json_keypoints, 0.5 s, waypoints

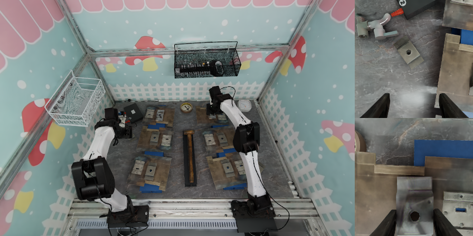R 571 -187 85, 41 2 -91, 2 -100 -1, 48. L 386 352 139, 41 0 -91, 1 -100 0, 67. Camera -94 45 906, 61 0 -80, -3 -100 -2
{"right": {"points": [520.9, -189.2, 194.5, 569.8, -153.4, 85.6, 571.4, -220.9, 85.0]}, "left": {"points": [337.5, 351.7, 249.1, 386.5, 308.2, 139.6, 385.9, 395.0, 139.2]}}

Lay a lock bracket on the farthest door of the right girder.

{"right": {"points": [521.2, -181.5, 180.5, 569.4, -151.9, 70.1, 568.5, -214.6, 70.8]}, "left": {"points": [337.7, 351.5, 249.1, 386.8, 308.1, 139.6, 385.9, 395.0, 139.3]}}
